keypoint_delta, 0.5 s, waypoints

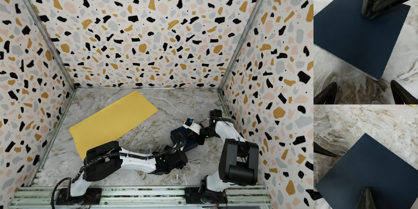R 200 787 425, -61 76 21, 40 6 92, 0. L 133 834 349, 42 64 64, 82 2 -57, 83. Camera 875, 2 77 64, 100 -2 0

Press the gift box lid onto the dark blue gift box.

R504482507509503519510499518 L535514512483497533458492506
